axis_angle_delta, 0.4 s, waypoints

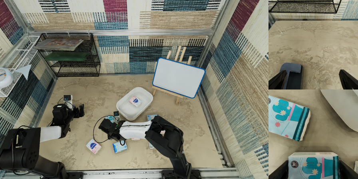R 258 27 20, 48 6 -88, 14 -99 1, 85. L 399 310 91, 89 0 -45, -1 -100 -1, 93. Camera -107 -63 886, 62 -1 -78, -2 -100 -1

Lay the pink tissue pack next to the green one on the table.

right position: 2.0 -1.0 9.0; rotation: -0.11 0.20 0.97 10.6; gripper: 8.6
left position: 0.0 0.0 0.0
